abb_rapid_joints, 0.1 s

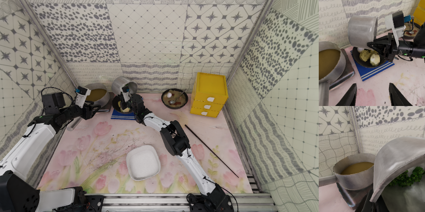R joints 39 155 128 27 -10 6, 555 192 165, 65 76 -1, 75 -65 -12, 5. L joints 8 79 65 -22 33 22, 405 275 252, 75 -45 -48, -51 -86 2, 50. Camera -46 -58 800, 63 -1 -78, 0 -100 1
T_ROB_R: MoveAbsJ [39.3,154.5,127.6,26.9,-9.6,5.5], vmax, fine, tool0;
T_ROB_R: g_MoveTo 4.7;
T_ROB_L: MoveAbsJ [8.0,78.9,65.2,-22.0,32.5,22.2], vmax, fine, tool0;
T_ROB_L: g_MoveTo 49.9;

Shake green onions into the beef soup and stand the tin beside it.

T_ROB_R: MoveAbsJ [39.0,151.9,129.4,25.4,-9.3,21.0], vmax, fine, tool0;
T_ROB_R: g_MoveTo 0.0;
